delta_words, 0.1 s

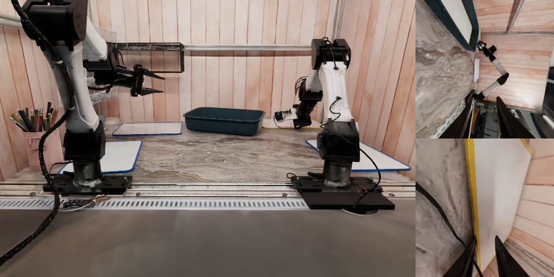R 410 292 1179, 1 71 71, 0 -71 71, 33. L -160 84 893, 93 21 31, 19 -98 9, 39. Camera 314, 0 29 96, 100 0 0

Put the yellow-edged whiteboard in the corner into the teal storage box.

R left 1 up 32 away 22 tipaway 16 ccw 1 open 1 L right 0 tipaway 0 open 1
